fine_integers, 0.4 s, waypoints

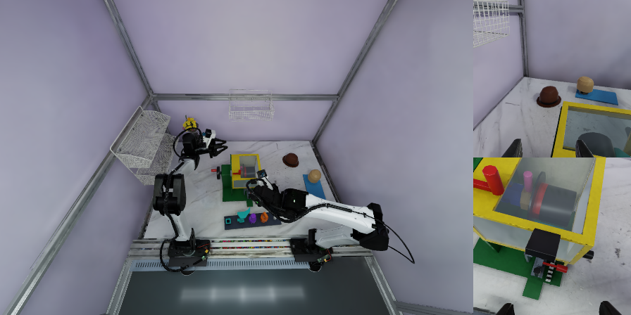R 206 -46 236, 73 16 -66, 28 -96 8, 56. L 441 131 293, 23 -97 0, -97 -23 3, 37. Camera -126 80 892, 62 -2 -78, -2 -100 1
20627,-4577,23590,-27891,-4581,-12739,5635,44075,13068,29257,13863,-10647,13527,3736

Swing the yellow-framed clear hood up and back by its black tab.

21240,-3787,25590,-27084,-3297,-13622,5584,44077,13069,29272,13854,-10649,13539,3828
